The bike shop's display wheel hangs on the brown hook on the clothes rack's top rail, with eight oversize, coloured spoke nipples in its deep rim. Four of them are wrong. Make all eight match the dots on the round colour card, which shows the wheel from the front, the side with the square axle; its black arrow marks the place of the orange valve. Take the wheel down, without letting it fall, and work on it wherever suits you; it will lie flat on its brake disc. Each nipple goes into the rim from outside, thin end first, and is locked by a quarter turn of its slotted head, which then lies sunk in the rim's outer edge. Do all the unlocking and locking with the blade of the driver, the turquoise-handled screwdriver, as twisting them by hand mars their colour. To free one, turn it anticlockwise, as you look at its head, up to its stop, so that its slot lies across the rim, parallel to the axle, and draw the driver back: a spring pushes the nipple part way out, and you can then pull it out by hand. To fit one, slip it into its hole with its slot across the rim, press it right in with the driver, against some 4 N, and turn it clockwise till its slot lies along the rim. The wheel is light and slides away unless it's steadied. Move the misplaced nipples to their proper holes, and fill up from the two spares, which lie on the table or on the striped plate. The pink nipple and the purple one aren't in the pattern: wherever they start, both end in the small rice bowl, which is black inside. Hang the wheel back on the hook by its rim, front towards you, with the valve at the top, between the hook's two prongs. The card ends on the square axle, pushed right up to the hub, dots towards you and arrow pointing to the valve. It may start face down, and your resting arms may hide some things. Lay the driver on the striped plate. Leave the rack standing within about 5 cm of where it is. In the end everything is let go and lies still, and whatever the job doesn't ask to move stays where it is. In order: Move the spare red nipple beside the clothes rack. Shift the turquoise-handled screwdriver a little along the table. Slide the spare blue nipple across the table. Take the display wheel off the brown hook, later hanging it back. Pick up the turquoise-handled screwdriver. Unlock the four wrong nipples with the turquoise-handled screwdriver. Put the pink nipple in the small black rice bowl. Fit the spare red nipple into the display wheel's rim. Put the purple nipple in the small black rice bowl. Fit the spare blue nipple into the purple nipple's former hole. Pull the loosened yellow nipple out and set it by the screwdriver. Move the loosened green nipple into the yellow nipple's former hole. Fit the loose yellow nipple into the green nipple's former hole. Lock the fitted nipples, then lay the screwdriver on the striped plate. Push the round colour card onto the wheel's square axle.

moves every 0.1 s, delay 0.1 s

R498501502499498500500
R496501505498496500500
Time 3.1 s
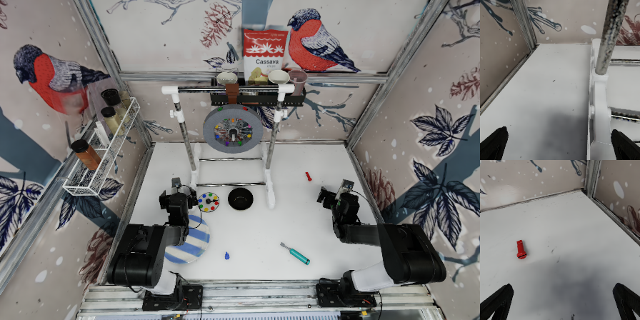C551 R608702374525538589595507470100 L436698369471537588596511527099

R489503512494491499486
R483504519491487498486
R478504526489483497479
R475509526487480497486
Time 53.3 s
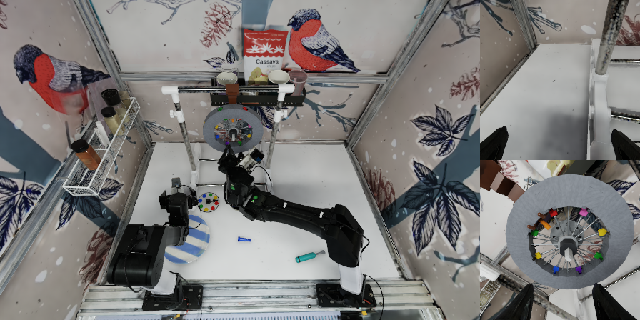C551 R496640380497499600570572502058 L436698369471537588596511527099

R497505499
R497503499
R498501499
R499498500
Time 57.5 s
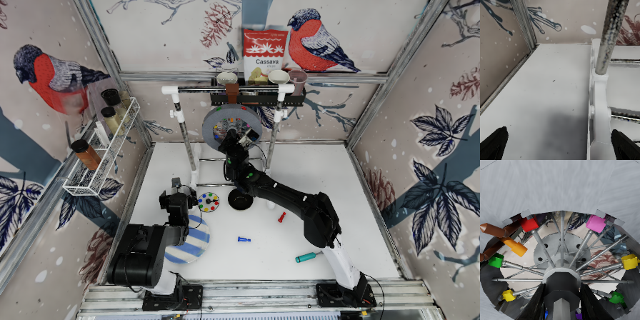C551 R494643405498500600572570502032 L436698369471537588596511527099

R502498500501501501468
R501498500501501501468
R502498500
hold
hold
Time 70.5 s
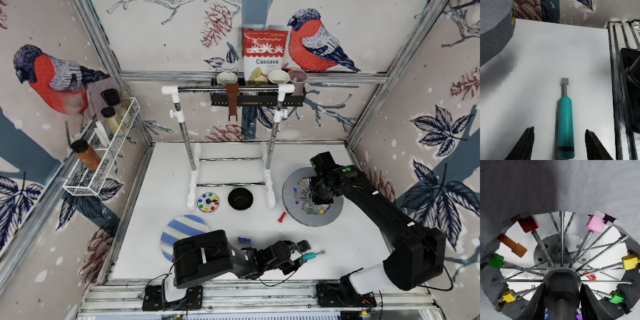C551 R578686357504596526500526403032 L562708306584548525528500404047

R516524477477508502490
R516522477478508501490
R514519478479507501490
R512517478480506501490
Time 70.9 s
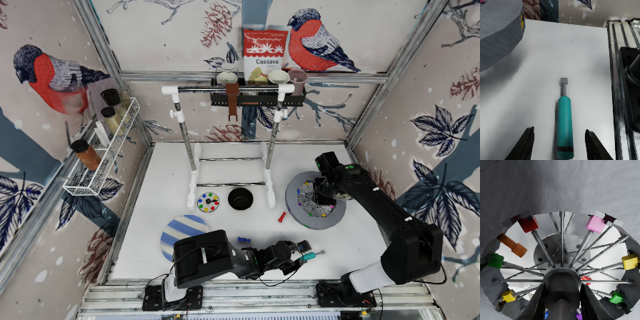C551 R582689355501598518493518402032 L563708306584548525528500404047

R511516478481506501490
R512517478481506500490
R511517477480506500490
R509516477481505500490
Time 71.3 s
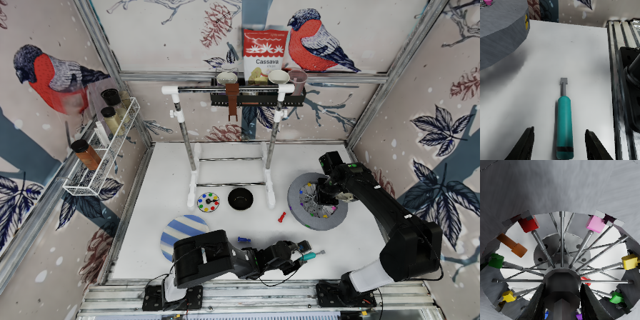C551 R584691355499599514489514402032 L563708306584548525528500404047

R506514478482503499490
R504512478484502499490
R504512478484502499490
R505512478484502499490
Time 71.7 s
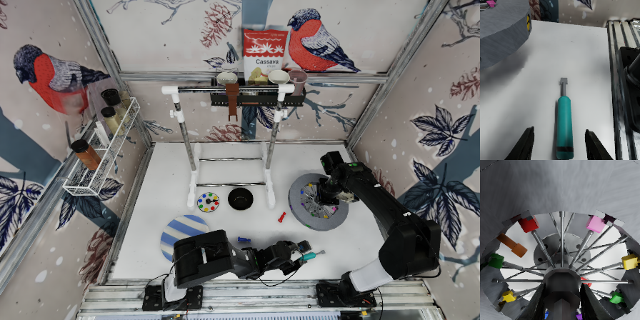C551 R585691355499599513487513402032 L563708306584548525528500404047

R504512478484502499490
R505511479485502498490
R504507480488502498490
R503502482491501499490
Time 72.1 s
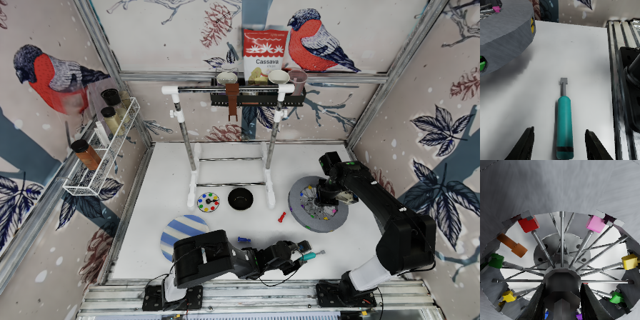C551 R585694353499600505486505401032 L563708306584548525528500404047

R503500485493501499490
R502500489495500499490
R502500493497500499490
R501500496
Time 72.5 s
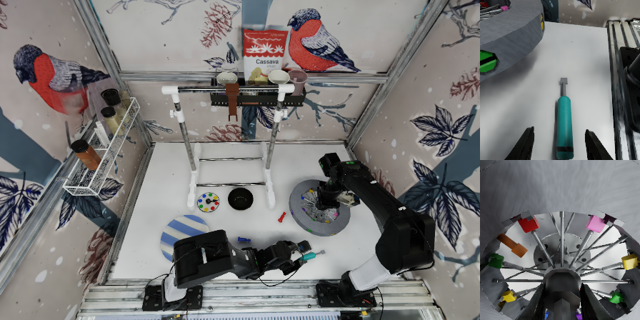C551 R586694350500600500485500401032 L563708306584548525528500404047

hold
hold
hold
hold
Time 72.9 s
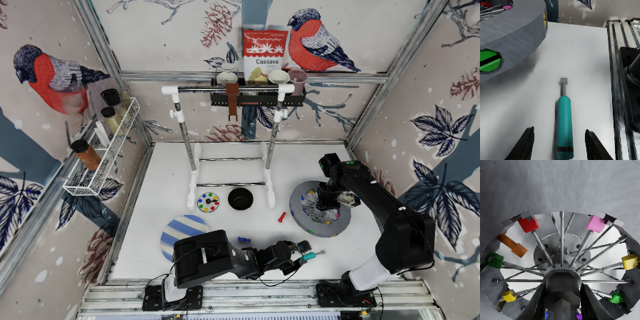C551 R586694349500600499485499401032 L563708306584548525528500404047

L500500499499500502500
L499500499498500505500
L498501498496500512500
L496500497495500517500
L493498495494499522500
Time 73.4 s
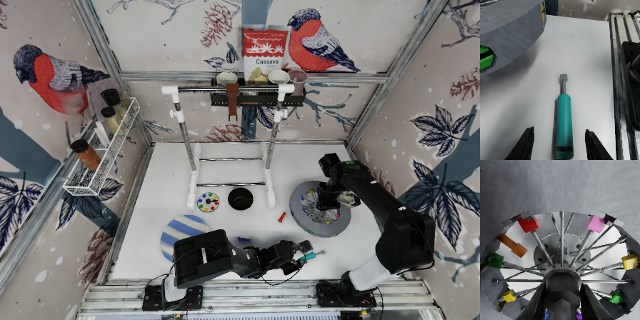C551 R586694349500600499485499401032 L564709306580555523527500404047

L490499494493499525500
L485504494492499528500
L480509494491498531500
L476512493490498532500
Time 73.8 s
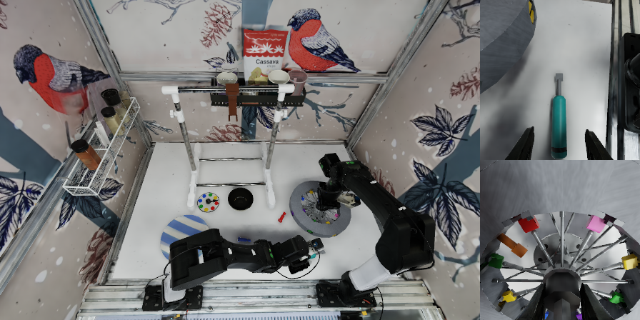C551 R586694349500600499485499401032 L566705305568571519526500404047

L475516492490498533500
L474522492491498531500
L472525492492498529500
L473522493494498522500
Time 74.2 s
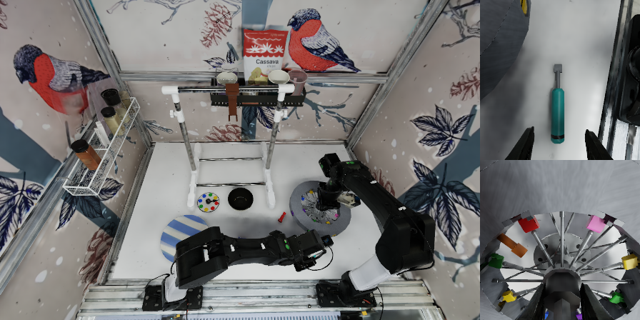C551 R586694349500600499485499401032 L565705304550586513527499404047

L478516495496498515500
L483511496498498509500
L489508498498498506500
L492506499499499504500
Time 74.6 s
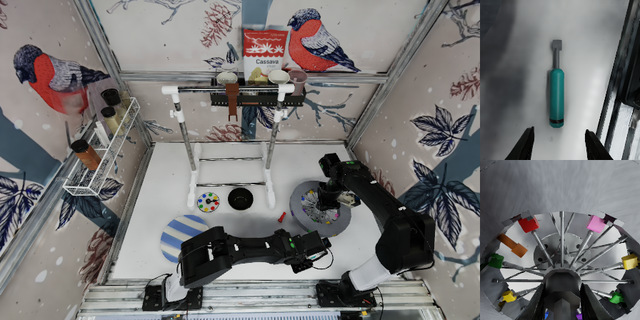C551 R586694349500600499485499401032 L561707302542590511527499404047

L493505500499499504500
L494505500499499503500
L496504501
L498502501
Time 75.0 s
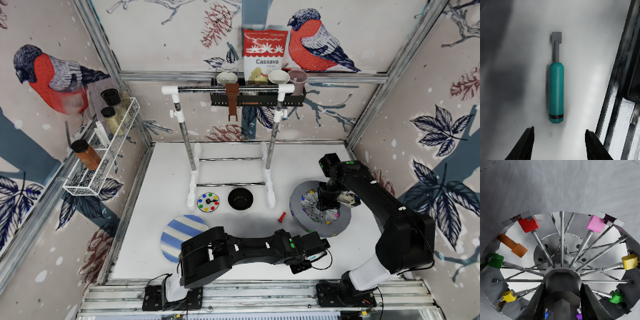C551 R586694349500600499485499401032 L560708302539592510528499404047

hold
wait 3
L501500501501500497500
L502500501502500495500
L504499502504500488500
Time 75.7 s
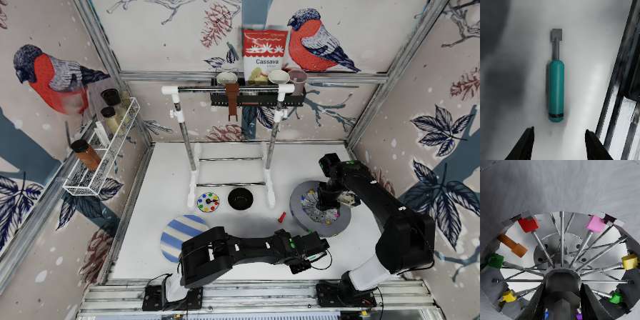C551 R586694350500600499485499401032 L560709302539591511528499404047

L505497502506500482500
L509489504508500475500
L517477507509501468500
L524470509510501464500
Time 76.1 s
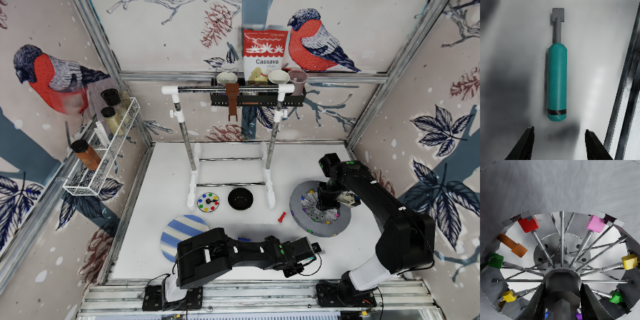C551 R586694350500600499485499401032 L556716301548587514528499404047

L526468509511501463500
L526468508511502463500
L524466508511502462500
L523465507511502466500
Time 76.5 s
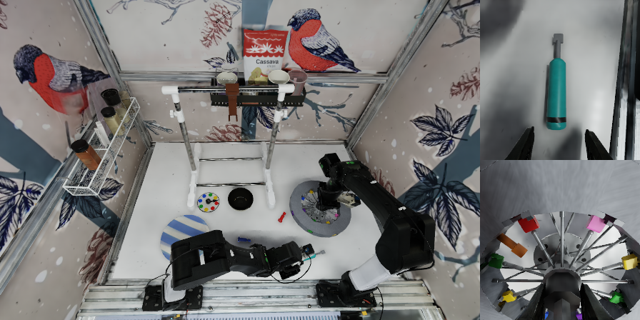C551 R586694350500600499485499401032 L558716302569570519528499404047

L520467507510502470500
L516473506507501479500
L510480505505501486500
L507484504504501491500
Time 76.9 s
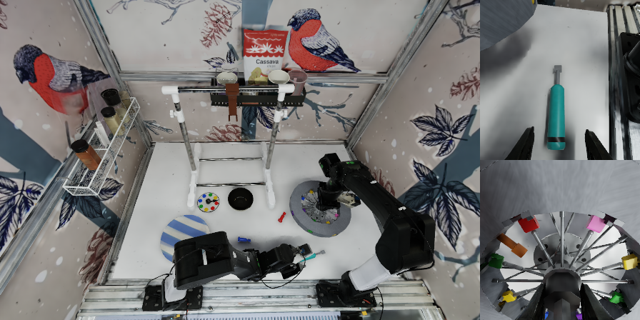C551 R586694350500600499485499401032 L563711303582553522527499404047

L503489503503501493500
L501493502502501496500
L500495502502501497500
L500497502
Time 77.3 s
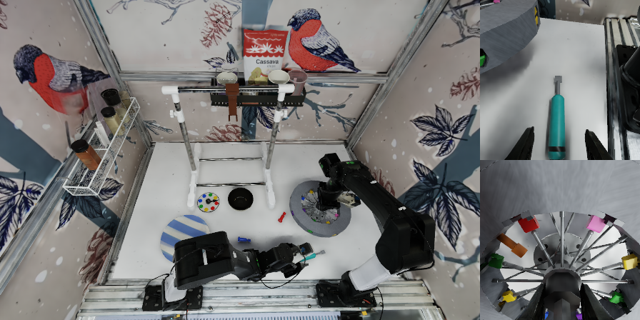C551 R586694350500600499485499401032 L564708304584549523527499404047

L500498501
hold
hold
hold
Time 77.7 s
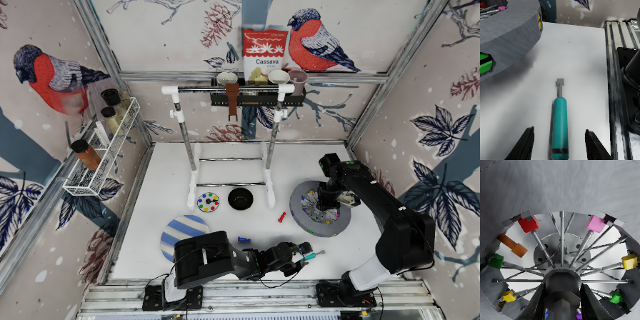C551 R586694350500600499485499401032 L564708304585548524527500404047

hold
hold
hold
hold
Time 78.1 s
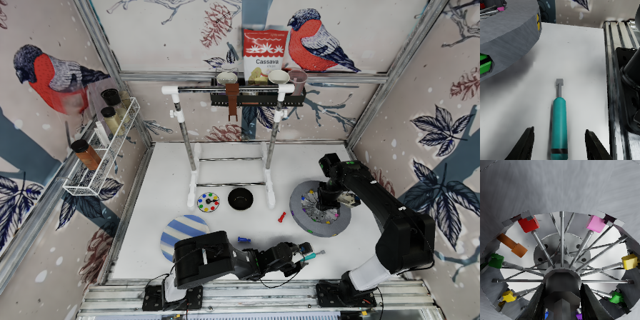C551 R586694350500600499485499401032 L564708304585548523526500404047

L502503500
L505505501
L512510503500500500495
L520511506500500499495
L520503506
L520500506501500496500
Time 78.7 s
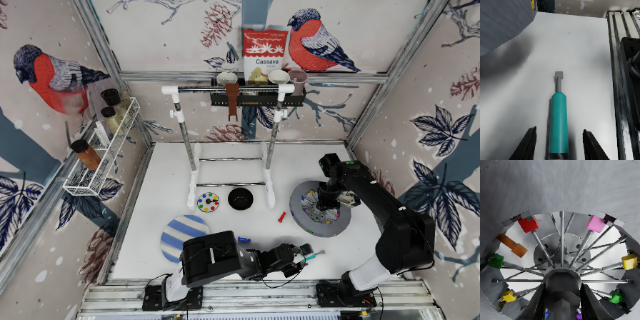C551 R586694349500600499485499401032 L566715305583551523526500404042

L518498505501500496500
L519500505501500496500
L515499504
L511498503
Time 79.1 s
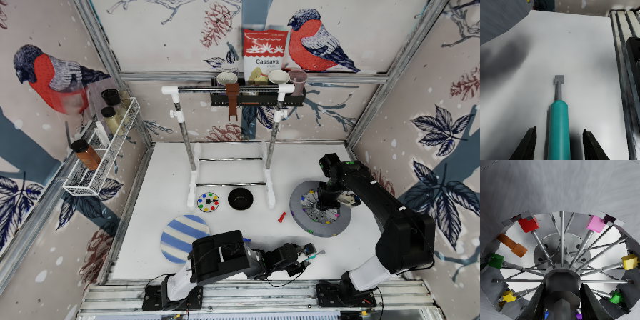C551 R586694349500600499485499401032 L570717306583550523526500404042

L509498503501500497500
L509500502501500497500
L509500502
L508499502
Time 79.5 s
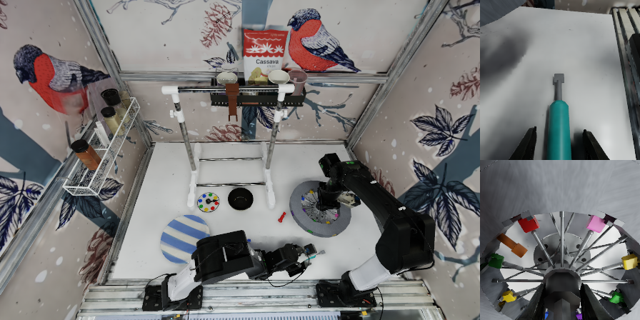C551 R586694349500600499485499401032 L570720306583550523526500404042

L508498502501500497500
L507498502
L506498502
L505498502
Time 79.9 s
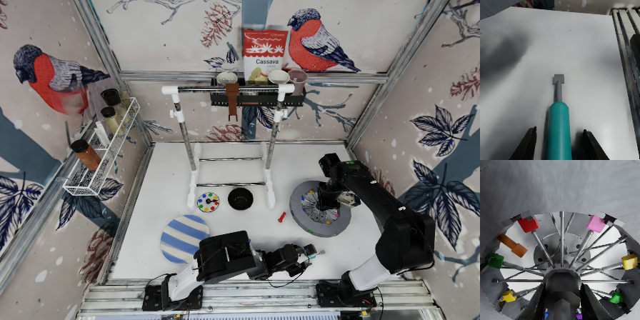C551 R586694349500600499485499401032 L571720306584548523526500403042

L505498501
L505498501
L504498501
L502498501
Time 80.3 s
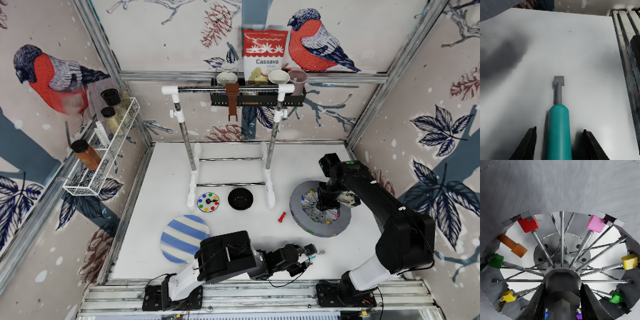C551 R586694349500600499485499401032 L572719306585548523526500403042

hold
hold
hold
L500500500500500500460
L500500500500500500460
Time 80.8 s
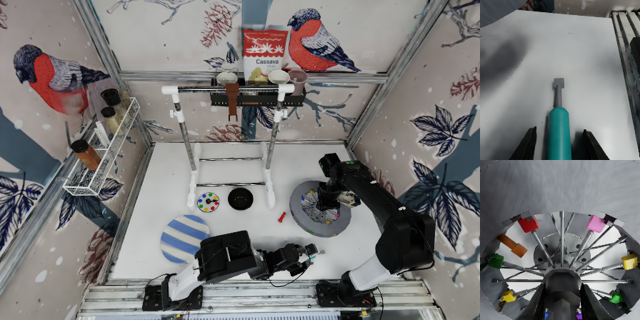C551 R586694349500600499485499401032 L572719307585548523526500403021

L500500500500500500479
L500500500500500500480
L500500500500500500480
L500500500500500500480
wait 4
L500500500500500500514
L500500500500500500508
L500500500500500500507
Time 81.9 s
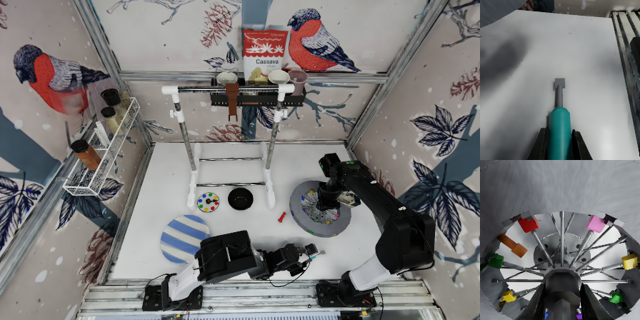C551 R586694349500600499485499401032 L572719307585548523526500403030

hold
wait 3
L499497500
L499494500
L497488499
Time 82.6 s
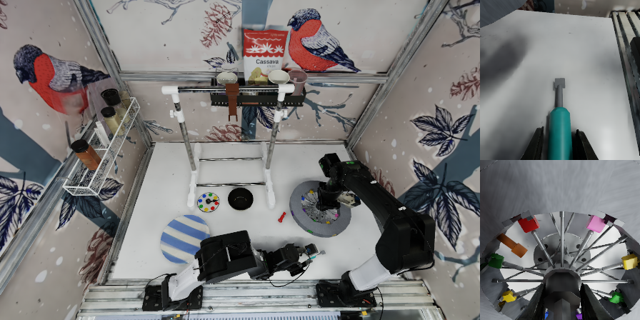C551 R586694349500600499485499401032 L572719307585548523526500403028

L496480498
L496478497500500499487
L497478497500500499487
L497486496500500499483
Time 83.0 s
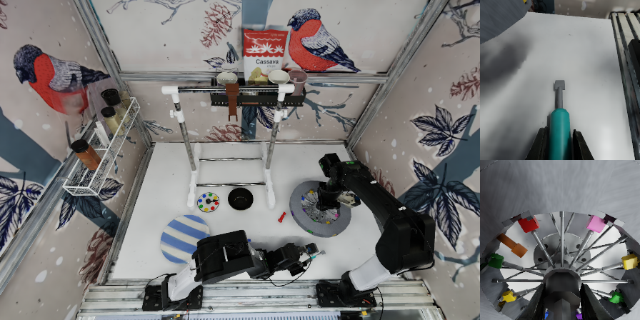C551 R586694349500600499485499401032 L572716307585548523526500403021

L496492494500500500486
L497495495500500499486
L497496497500500499486
L498496498
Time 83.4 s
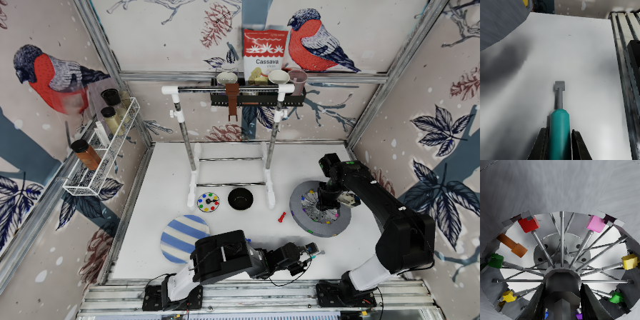C551 R586694349500600499485499401032 L571716306584549523526500403020

L498497498
L498497498
L498497498
L498497497
L498497497
L499496498
L500495499
L501495499
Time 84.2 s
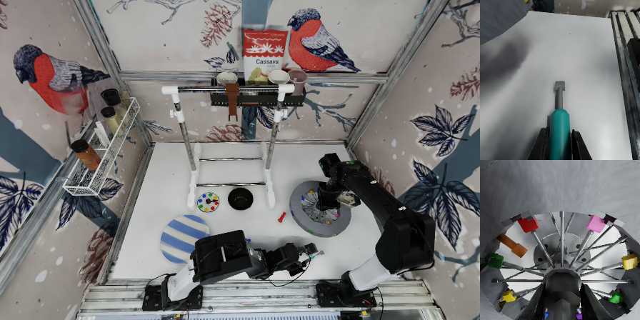C551 R586694349500600499485499401032 L571717306584549523526500403020

L501495499
L501496499
L501496499
L501496500
L501496500
L501496500
L501496500
L500498500
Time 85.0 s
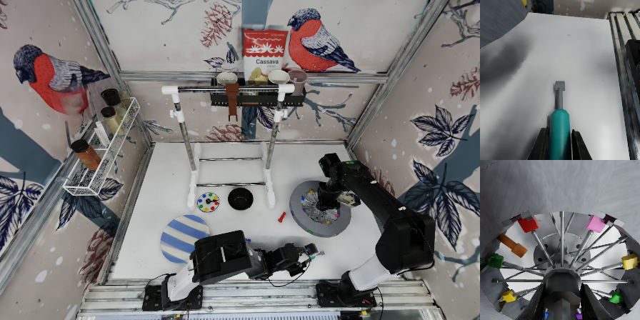C551 R586694349500600499485499401032 L571716306584549523526500403020

hold
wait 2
L500503500
L500505500
L500505500500500500514
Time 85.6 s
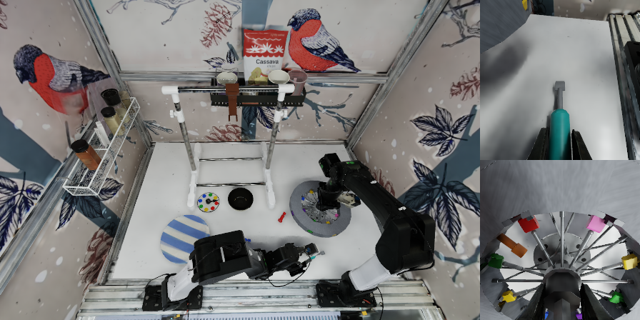C551 R586694349500600499485499401032 L571716306585548523526500403020

L500505500500500500510
L499506500500500500508
L498508500
L498509500
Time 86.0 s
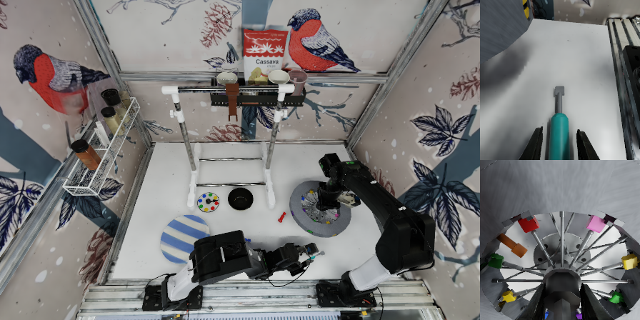C551 R586694349500600499485499401032 L571714306586546523526500403030

L498510500
L498506500
L498502500
L498498499
L498494499
L498494497
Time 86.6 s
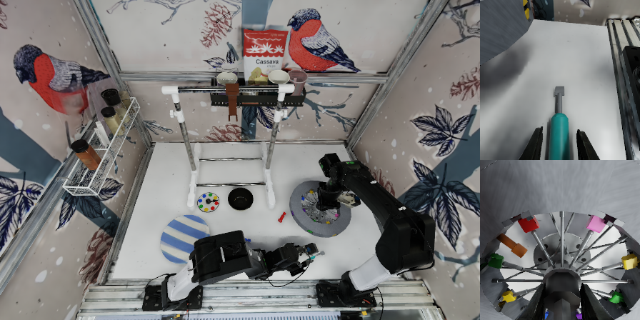C551 R586694349500600499485499401032 L571715306585547523526500403030

L500493495
L500495496500500501476
L499497498500499502476
L499497501500499502489
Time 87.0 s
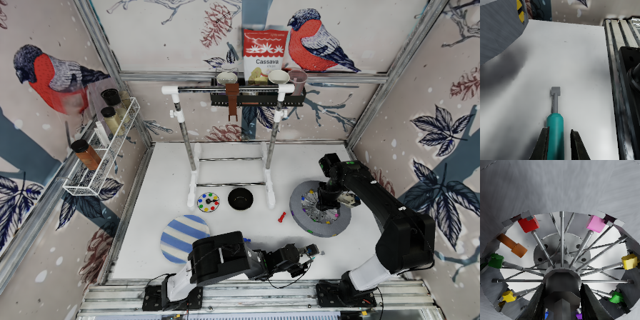C551 R586694349500600499485499401032 L571714304586547522525500403003

L499497501
L499496501
L500495501
L500495501
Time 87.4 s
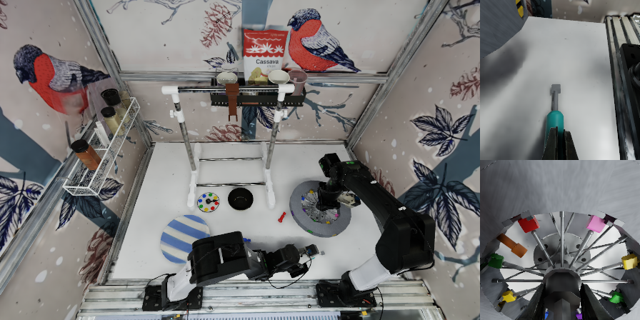C551 R586694349500600499485499401032 L571714304585548522525500403003

L501496501
hold
hold
L502498500
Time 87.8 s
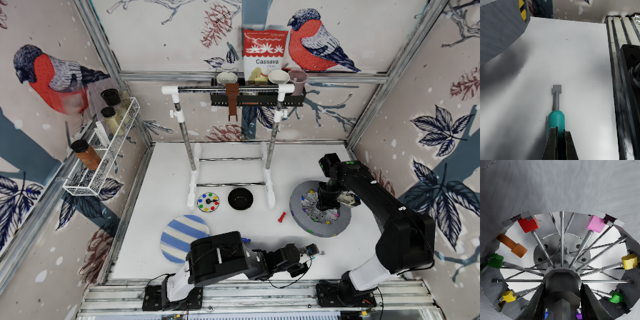C551 R586694349500600499485499401032 L570713305584549523526500403003

L502498500
L502498500
L501498500
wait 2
L501501500500500499496
L501504500
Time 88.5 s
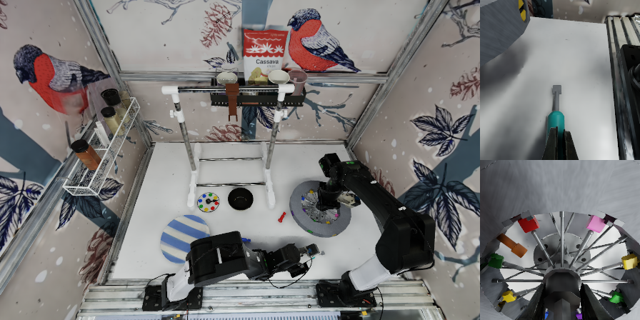C551 R586694349500600499485499401032 L571713305584549523526500403000

L501505500
L501507500
L500509500
L500510500
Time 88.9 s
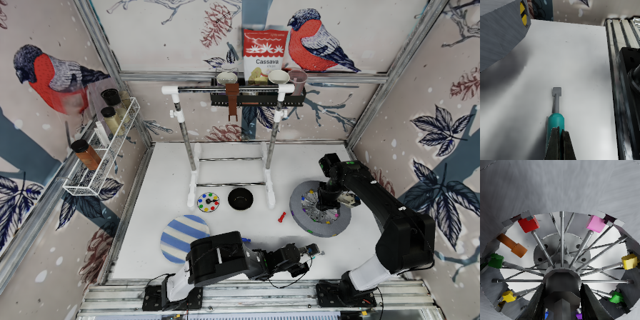C551 R586694349501600499485499401032 L571712305585547523526500403000

L499511499
L499512499
L498512501
L497512503
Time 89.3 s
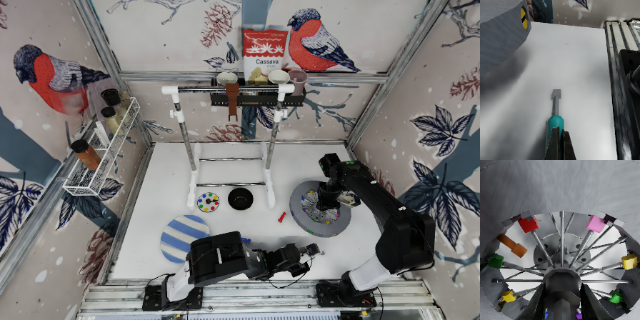C551 R586694349500600499485499401032 L571712305586546523526500403000

L497511505
L497510507
L496510507
L496510509
L496511509
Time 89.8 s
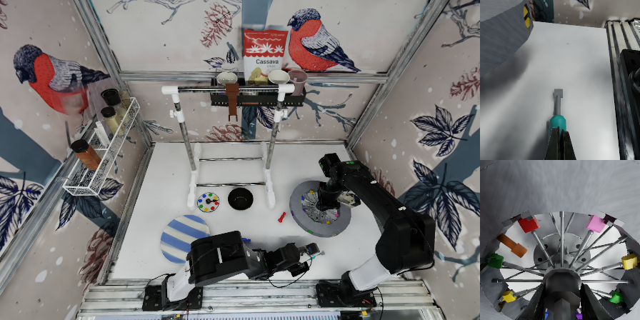C551 R586694349500600499485499401032 L571712306585547524527500404000

L496511507
L497511504
L498511502
L498511500
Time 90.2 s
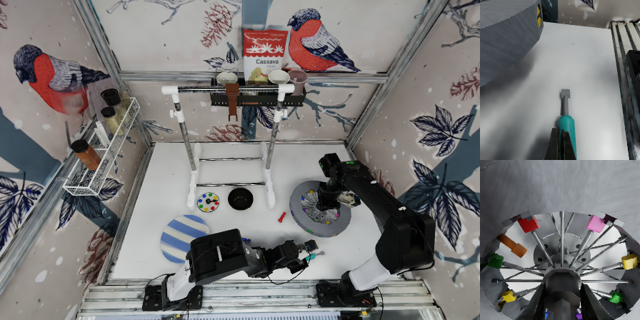C551 R586694349501600499485499401032 L571712308585546524528500404000

L498511500
L498510500
L498510500
L498509501
L498506501
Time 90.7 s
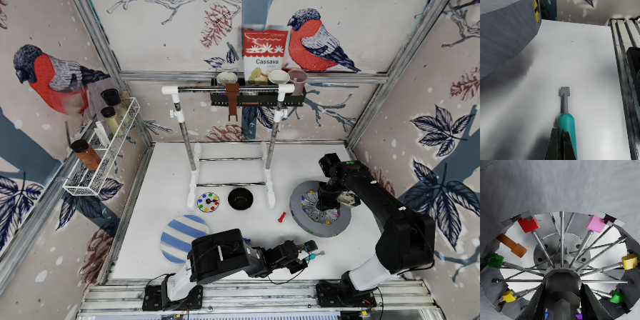C551 R586694349501600499485499401032 L570714308585548523526500404000

L499502500
L499502499
L499502499
hold
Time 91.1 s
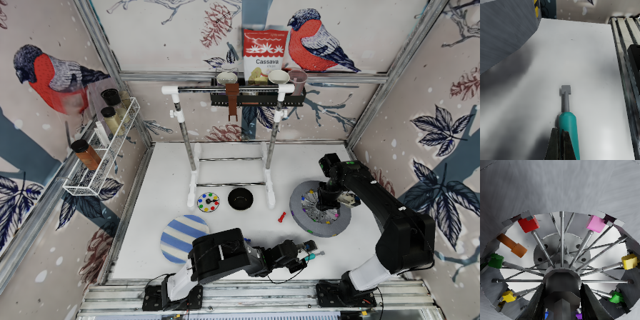C551 R586694349501600499485499401032 L570714308585547523526500403000

L499502499
L499502499
L499502499
L499502499
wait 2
L500500497
L500498496
L501497493
L501497491
L501497491
L501498491
L501499492
L500499496
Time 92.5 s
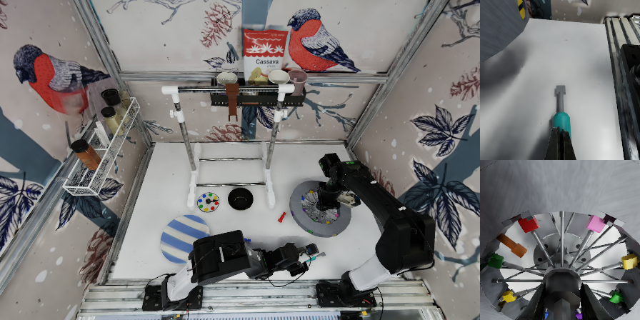C551 R586694349501600499485499401032 L571714305586547521524500403000

L499501498
L498502501499497501500
L498505502499497501500
L498506502500497501500
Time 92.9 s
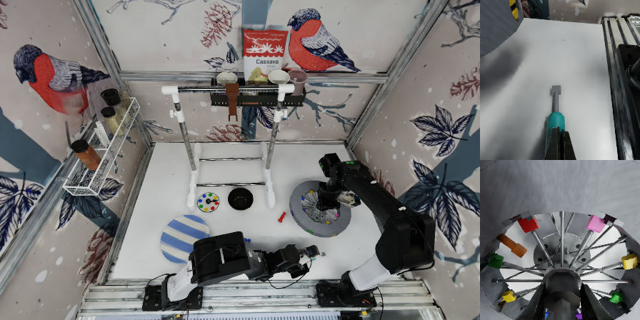C551 R586694349501600499485499401032 L572714304586547521524500403000

L498506502
L498506502
L497506501499497502500
L497506501499497502500
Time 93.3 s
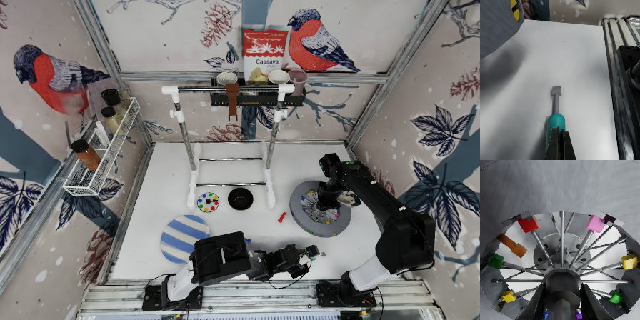C551 R586694349501600499485499401032 L572714304586546521524500403000

L497506501499498502500
L497506501500498502500
L497506501
L497506501
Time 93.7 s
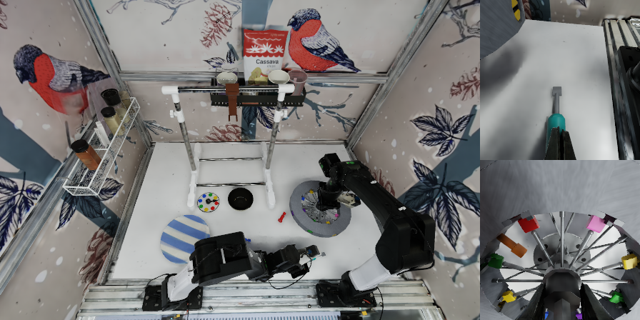C551 R586694349501600499485499401032 L572714304586546522525500403000

L497506501
L497506501
L497506501
L497505500
L497505500
L496505503
L496505505
L496504506
L496504506
L495504508
L495504510
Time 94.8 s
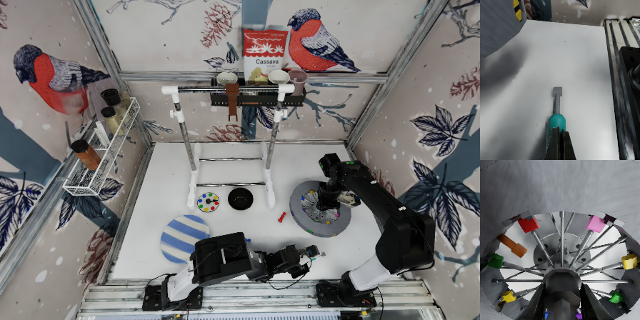C551 R586694349501600499485499401032 L572714305586546523526500403000

L495503510
L495503508
L496503505
L496503504
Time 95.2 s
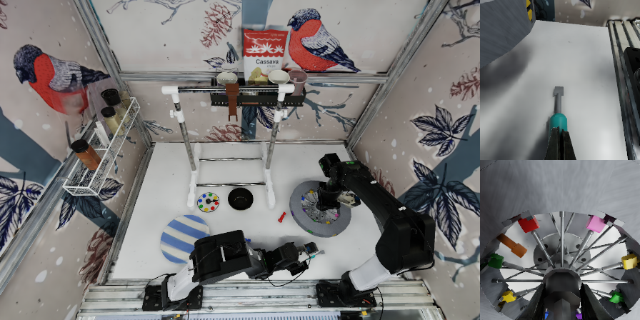C551 R586694349501600499485499401032 L571714307586546523526499403000

L496503503
L496503503
L496503503
L496503503
L496503503
